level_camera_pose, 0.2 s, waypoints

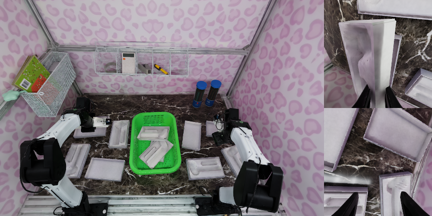R 327 750 411, 12 95 29, 96 -19 22, 61. L -392 756 502, -17 90 40, 9 41 -91, 21. Camera 876, 1 77 64, 100 -1 0
R582688353512595529596481522061 L402689375483590540509541409021

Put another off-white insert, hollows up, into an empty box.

R582688353512595529596481522062 L393691375483592534503535406000
